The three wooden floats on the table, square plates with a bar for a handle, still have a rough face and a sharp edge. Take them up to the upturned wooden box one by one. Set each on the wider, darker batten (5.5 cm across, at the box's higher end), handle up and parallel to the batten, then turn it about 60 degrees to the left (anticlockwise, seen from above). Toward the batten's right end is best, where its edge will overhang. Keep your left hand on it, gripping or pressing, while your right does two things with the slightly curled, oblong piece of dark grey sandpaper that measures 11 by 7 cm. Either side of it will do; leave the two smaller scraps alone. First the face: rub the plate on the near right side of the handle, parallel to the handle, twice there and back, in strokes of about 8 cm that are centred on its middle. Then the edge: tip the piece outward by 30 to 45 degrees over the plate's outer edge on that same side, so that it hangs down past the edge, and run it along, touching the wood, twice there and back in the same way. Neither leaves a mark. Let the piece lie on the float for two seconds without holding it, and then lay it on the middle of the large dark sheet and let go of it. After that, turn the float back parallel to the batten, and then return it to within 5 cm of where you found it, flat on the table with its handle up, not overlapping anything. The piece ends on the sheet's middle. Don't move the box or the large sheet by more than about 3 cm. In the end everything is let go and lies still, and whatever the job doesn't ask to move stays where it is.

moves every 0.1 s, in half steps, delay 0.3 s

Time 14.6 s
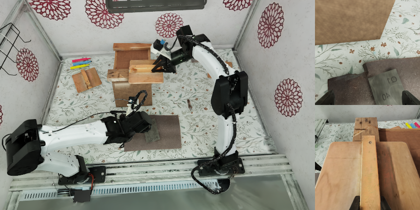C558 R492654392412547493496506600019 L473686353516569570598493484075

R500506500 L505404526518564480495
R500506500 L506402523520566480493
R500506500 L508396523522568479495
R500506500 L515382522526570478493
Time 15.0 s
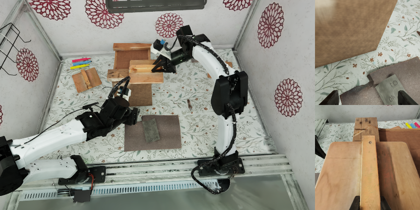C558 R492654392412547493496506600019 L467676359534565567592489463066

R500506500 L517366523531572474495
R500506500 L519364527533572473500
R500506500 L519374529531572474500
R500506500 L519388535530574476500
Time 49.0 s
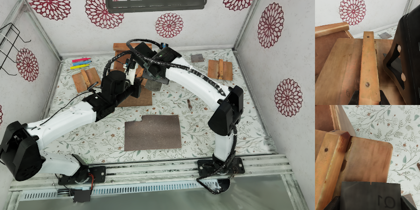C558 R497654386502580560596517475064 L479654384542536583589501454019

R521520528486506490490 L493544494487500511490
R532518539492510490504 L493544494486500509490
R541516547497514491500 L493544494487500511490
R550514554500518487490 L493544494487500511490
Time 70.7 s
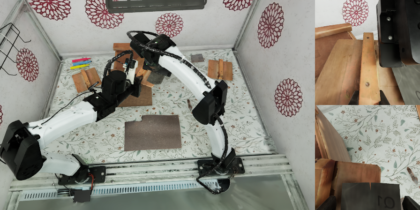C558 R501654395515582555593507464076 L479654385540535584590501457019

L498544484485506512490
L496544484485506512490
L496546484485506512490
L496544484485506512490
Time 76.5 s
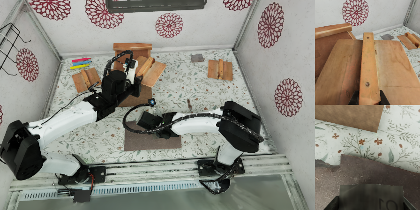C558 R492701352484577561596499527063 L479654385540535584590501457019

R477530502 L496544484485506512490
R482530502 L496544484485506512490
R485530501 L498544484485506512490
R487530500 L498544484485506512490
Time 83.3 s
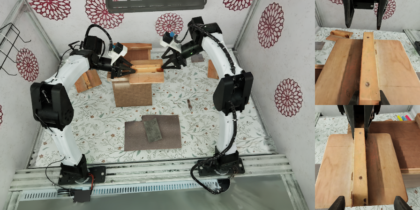C558 R503648396416553498501504600056 L475654394595532503505496400019

R491474480494492513500 L500492500
R490478485495494510500 L500492500
R492484490496496508500 L500494500
R496496495496498506500 L500494500
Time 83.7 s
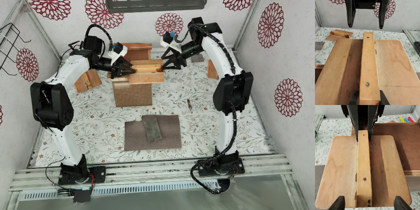C558 R503646394414551496498506600056 L475654394595532503505495400019

L500494500
R501504502 L500494500
R501506504 L500494500
R503506503 L500494500
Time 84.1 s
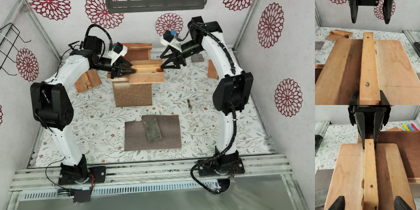C558 R502643392412547493496507600056 L475654394595532503505495400019

R503506503 L500494500
R503506503 L501496502
R503506503 L501496502
R503506501 L501496502
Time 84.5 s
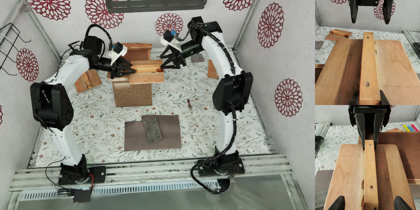C558 R502644392412547493496507600056 L475654393595532503505493400019

R501504502 L501496502
L501496502
L501496502
L501496502
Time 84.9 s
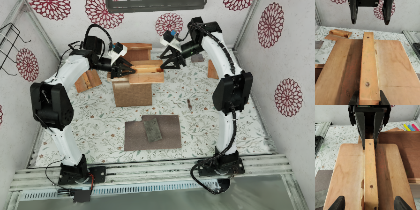C558 R502644392412547492496508600056 L475654393595532503505493400019

L501496502
L501496502
L501496502
R482510498 L501496502
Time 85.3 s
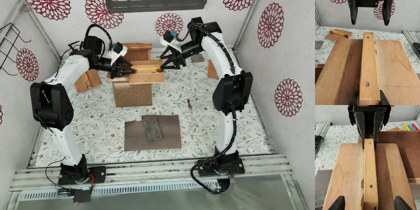C558 R502644392412547493496508600056 L475654393595532503505493400019

R469518497 L501496502
R459520494 L499496503
R466502494 L499496503
R477492496508502499494 L501496502
R487488499510504498494 L501496502
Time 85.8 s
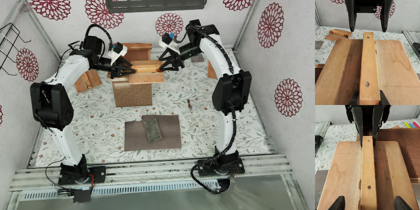C558 R498650392412547490495511599056 L475654393595532503505493400019

R490492495508504499500
R489490493508502499500 L499496503
R490486491511502500500
R491484493511502500500
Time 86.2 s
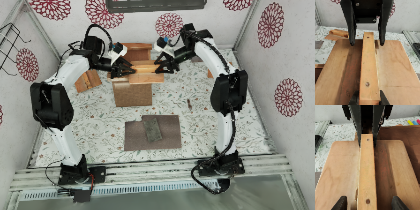C558 R495653393412547490496512599051 L475654393595532503505493400019

R490488491508502499500
R490490491506502498500
R492490490
R497488491
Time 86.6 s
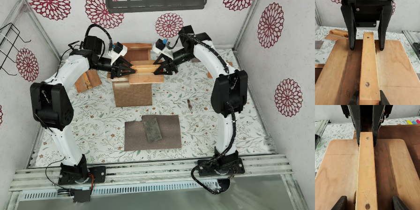C558 R494654393412547492496510599051 L475654393595532503505493400019

R497488491
R498488490
R498488490
R498488490
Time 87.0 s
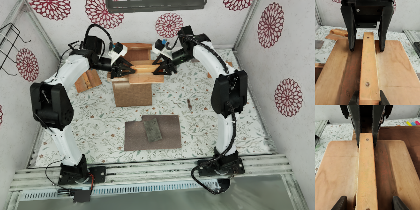C558 R493655393412546492496509600051 L474654394594533503506494400019

R500490494
R501492497
R502494499
R502496499
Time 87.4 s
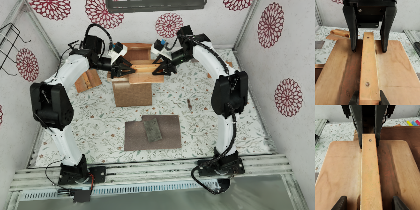C558 R493654392413548493496508600051 L474653394594533504506495400019

R502496499
R502496499
hold
hold
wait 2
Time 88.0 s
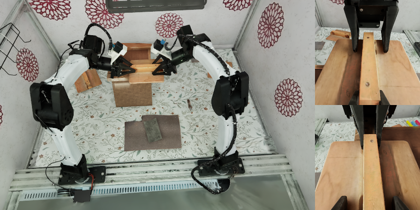C558 R493653392413548493497508600051 L475653394595532504505495400019

L499504498
L500504500
L500504500
L500504500
hold
L500504500
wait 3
R500500500501500502460
R500498500501500502460
R500500500501500502468
R499500498500500500481
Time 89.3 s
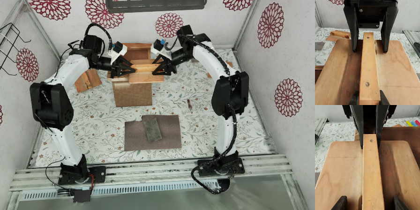C558 R493653391413548493496508600032 L475653394595532503505495400019

R499500498500500500481
R499500498500500500481
L501502502498500501537
L501502502498500501537
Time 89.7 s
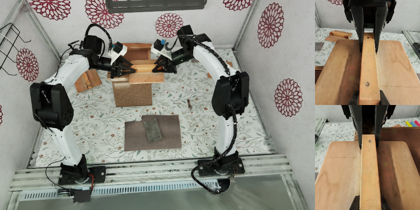C558 R493653392413548494497507600019 L475653393595531503505495400019

L499502503498500501528
R499496503 L498504501
R499496503
R499496503
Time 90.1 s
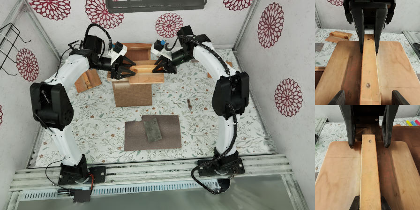C558 R493654391413548493497508600019 L475653393595531503504495400055

R501496502 L498504501
R501496502 L487478500498496501500
R499496503 L475452501499494503500
R498496501 L453440500501490502500
R498496501 L438438495501488502500
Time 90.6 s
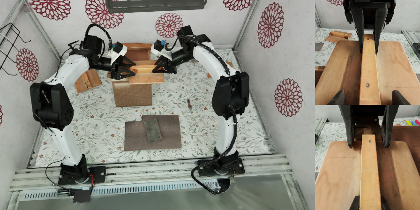C558 R493654391413548493497508600019 L474653393595531503505494400055

R501496502 L429454486498486501500
R501496502 L425458481498486501500
R515474505500514500490 L424460479500486500500
R531452508502528499490 L424458479502488499500
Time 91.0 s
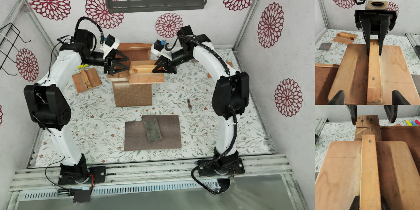C558 R493654391413548493497508600019 L465644395594532510512494401055

R549442512504540499490 L452470479502492499500
R567446520504548499490 L480480482
R575466534503550497490 L502490482
R578488544499552496490 L507494485
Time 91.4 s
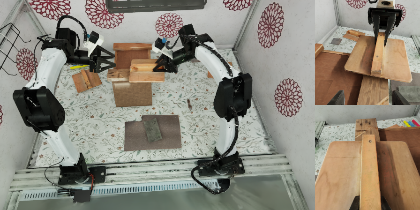C558 R496647390412548501505508600019 L451640395593532519522494403055

R580506549498552494490 L508494486
R582514549498552494490 L508494488
R584518548502550495490 L507494489
R584522550504550494490 L507496491
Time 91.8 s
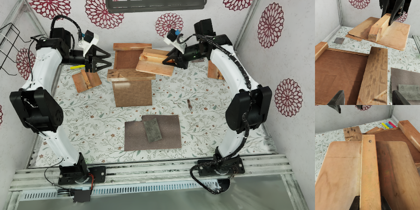C558 R508640392415548522529508595019 L450639394593532519523494403055

R581532553507548495490 L506500493
R578540554507548495490 L506504498
R572552557509548495490 L502508499
R570556557511548494490 L500508500
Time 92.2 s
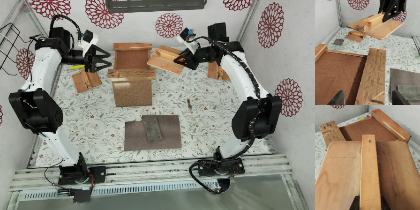C558 R520642395423550539550510586019 L451637393593532519522496402055

R564558557512548493490 L499504503
R562556558513550495490 L499502503
R556558558515550494490
R553556557517550494490
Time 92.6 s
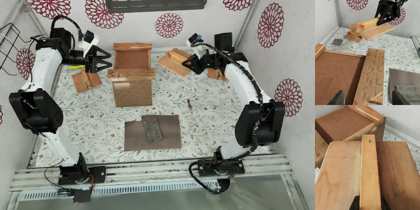C558 R530653399434553553567511573019 L451638393593532518521494402055

R551556558519550493490
R547554557519550493490
R542554555521548494490
R535556553521548494490
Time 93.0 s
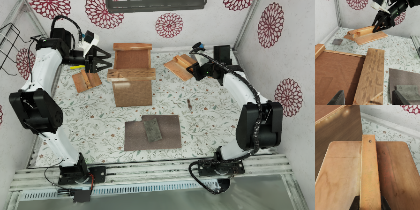C558 R536666403448556564581510557019 L451638393593532518521494402055

R532564552519546495490
R529572551517548494490
R531572548517548494490
R529570545518548496490
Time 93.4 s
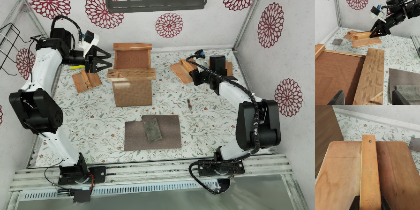C558 R540677406462556574591507541019 L451638393593532518521494402055

R529566543519548495490
R529564543519548495490
R524536536520538497490
R524528531522536496490
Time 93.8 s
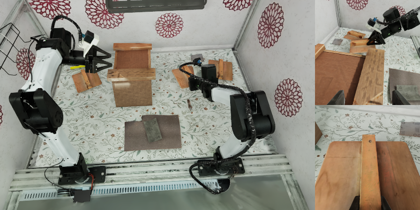C558 R541692409477558578597505524019 L451638393593532518521494402055

R525524527522534496490
R520532527520532497490
R520528518516526496490
R520522514514526497490
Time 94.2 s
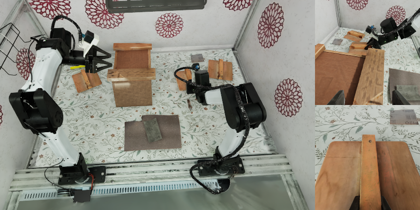C558 R542700412489556582599503511019 L451638393593532518521494402055

R520514514516524496490
R517516513516522496490
R519522510513520495490
R518518508513520495490
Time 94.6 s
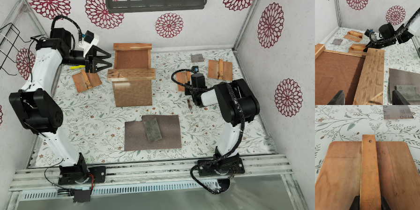C558 R543705413495556583600503504019 L451638393593532518521494402055

R518516508513520495490
R517516506511520496490
R517518506511518496490
R517510506511516496490
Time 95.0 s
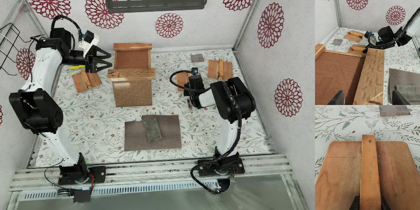C558 R543708413499555583600502499019 L451638393593532518521495402055

R517508506511514496490
R518506504509512497490
R518506504509512495490
R518506502509512495490
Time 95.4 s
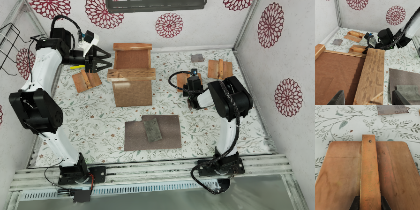C558 R543709414501554584600503497019 L451638393593532518521495402055

R518506502509512495490
R515506501507510495490
R511502500506508498490
R509500501504506499490
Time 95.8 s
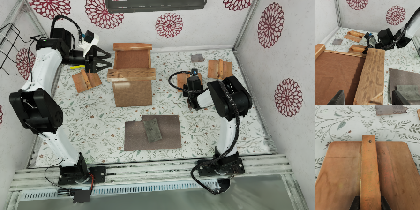C558 R544710414503553585600502495019 L451638393593532518521494402055

R504498500
hold
R499496503
R497496503
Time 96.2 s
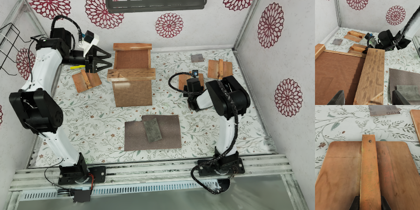C558 R545711414508552585600500491019 L451638393593532518521494402055

R496496501
R496498501
R496498501
R496498501
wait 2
R498500501500498500536
R498500501500498500536
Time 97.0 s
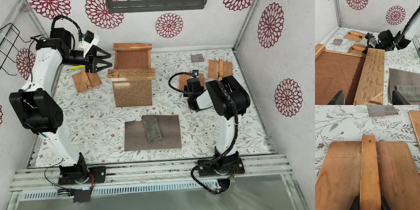C558 R545710414508551586600501491019 L451638393593532518521494402055

R498500501500498500528
R499504498
R499506498
R501506497
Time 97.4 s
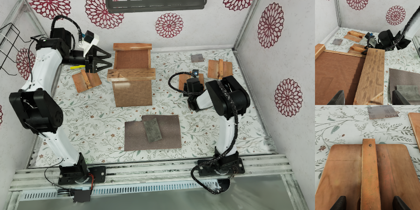C558 R545709415507550586600501491054 L451638393593532518521494402055

R501506497
R498494473 L477514508500484500500
R496480448495498498500 L456528514501468502500
R487468426495498498500 L439540518501454502500
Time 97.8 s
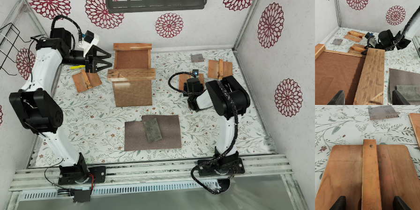C558 R545709415507550586600502491054 L451638393593532518521494402055

R480452424497498499500 L426528525506446504500
R477456425499500498506 L426520536513442506500
R480472422495502498506 L426524542511440507500
R477486421490504495509 L425532545509438507500
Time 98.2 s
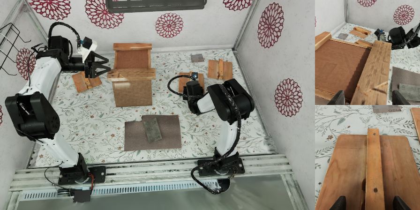C558 R542706406503551586600501496054 L445646393589532531536490407055

R475492422490504495506 L423534545509436507500
R472494425490504495508 L422534544511434507500
R474500424489506493505 L424532543513434506500
R473502427486506492508 L424530543514432508500
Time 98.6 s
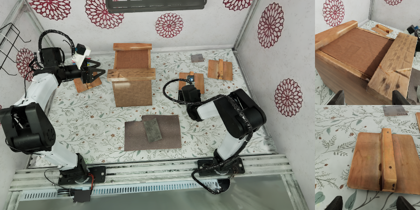C558 R533700395499552586600501501064 L435654397578534553558491419055

R472504429488506492506 L424528543515432507500
R469502435488506492508 L423528541515430507500
R467496440491506493506 L427528540517430506500
R464488447492504495508 L429526539517430506500
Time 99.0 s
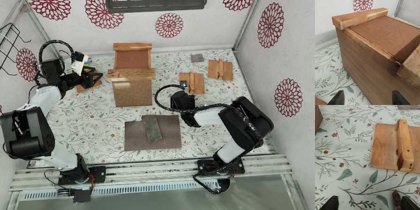C558 R524700383495556583600500506074 L427665401560537571578492438055

R460482451493504494506 L434526539517430506500
R460482451493504494505 L434530539517430506500
R460482449493504492500 L433538538517430505500
R465488445490502491500 L431540534517428505500
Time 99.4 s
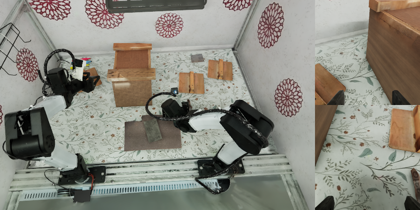C558 R514700373492561579599498511084 L418674405537538585592496462055

R469492445490502489500 L431534532517428505500
R470500443488500485500 L430528530519428506500
R470502443487500483500 L427526527521426505500
R491502463493504486500 L440506516520442503500
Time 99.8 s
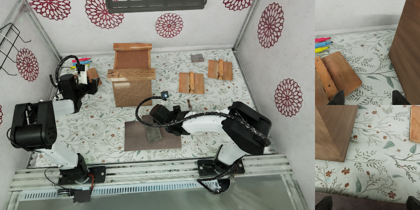C558 R502697364487564576599500517086 L412687409511540591599499488055

R495502468493504486500 L442502511520446503500
R498502471493502488500 L444492510522448502500
R489500470493500488500 L450498510520450503500
R495500476496500489500 L460492508518460502500
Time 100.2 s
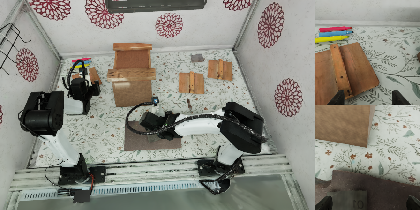C558 R495697356486569571598498521086 L406695412489539591599503511055

R498502482496502489500 L462476512520464501500
R500504483496502489500 L462468514522466501500
R498502482495500491500 L466474512522468501500
R498502484495500491500 L470482507517470500500
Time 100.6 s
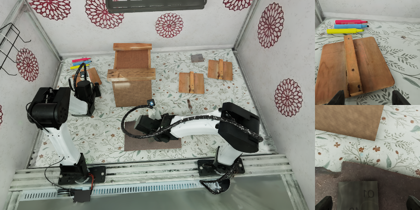C558 R491697352485571569597497524086 L402701413474539588596505526055

R501502485495500491500 L474484505517472500500
R499502485497500491500 L474480505517474500500
R498504484497500491500 L475478507517474500500
R499502485497500491500 L476480505515476501500
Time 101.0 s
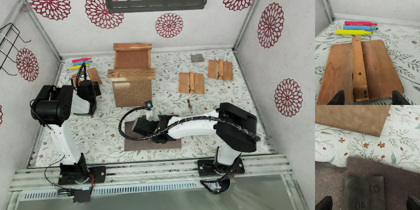C558 R489697350485572568597496526086 L400702414466537587594505534055

R505502490497502492500 L480476503515478501500
R509500495497502492500 L481474501515482501500
R512502498497504492500 L483472500515484501500
R512500498499504492500 L485472499515486501500
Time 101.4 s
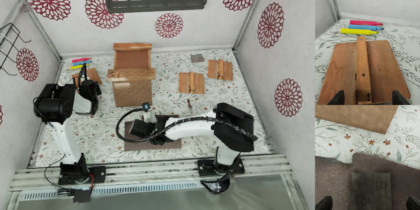C558 R487698348484573566596496527086 L398703415461536585592505539055

R513500500500504494500 L485474501515486501500
R513500500500502494500 L485474501515486499500
R511500500500502494500 L487478500513488500500
R507498502 L491482499508492499500
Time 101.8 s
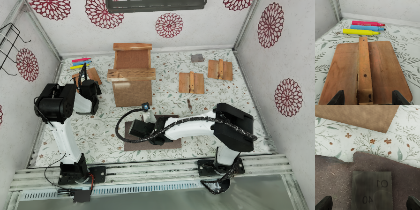C558 R487698348485574566596496527086 L398703415460535585591505541055

R504498500 L496490500506496500500
L500496500
L502498499
hold
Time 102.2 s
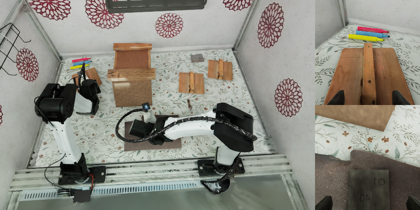C558 R488698347487574565596494526086 L396700415455531584589503546055

L501504497
L501504497
L501506497
L501506497
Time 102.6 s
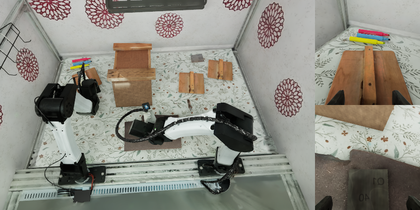C558 R488698347487574566596493526086 L396699415455529584589502546055

L501504497
L501504497
L502504499
L501504497
L501504497
L499504498
L499504498
L499504498
L499504498
R497518514 L495520510
R496530523 L492534518
R496538529 L489540528
R500530523 L491518527
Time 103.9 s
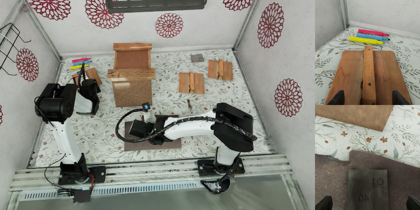C558 R488698348487574566596493526086 L396700415455530584589502546055

R497526516 L489498528509500501500
R495524510 L490490525511500502500
R498528507 L489496523511500502500
R503528508 L490502519509498501500
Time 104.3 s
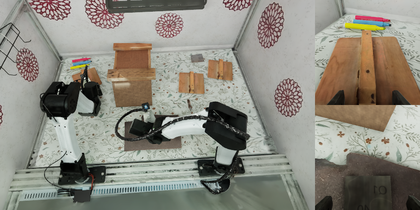C558 R487703351488574567597493525086 L397708416457535583589504545055

R503526508 L488500519509498501500
R501522508 L489494521509498501500
R500524506 L489494521511498502500
R502522506 L489496517509498501500
